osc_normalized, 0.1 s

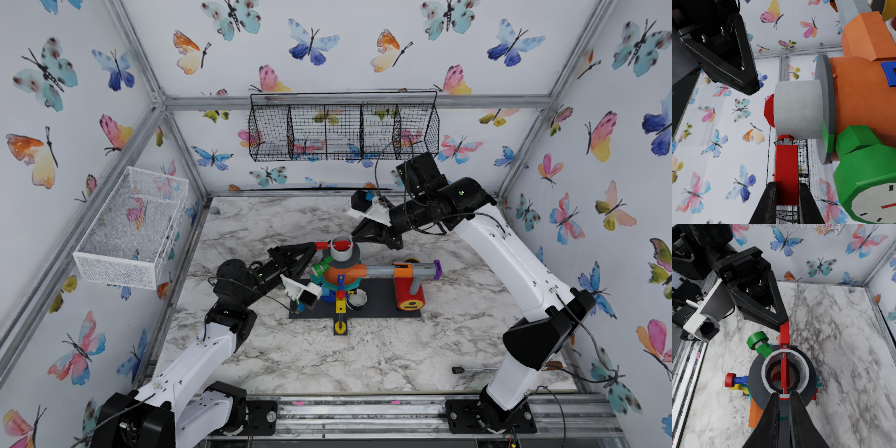R 297 11 335, 5 79 -61, 100 -1 8, 10. L 294 117 290, 60 -80 8, 11 -1 -99, 16. Camera -114 60 881, 63 0 -77, -1 -100 0

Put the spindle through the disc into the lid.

[0.000, 0.000, 0.000, 0.000, 0.000, 0.000, 0.80, -0.004, -0.006, 0.004, 0.001, 0.037, -0.008, 1.00]
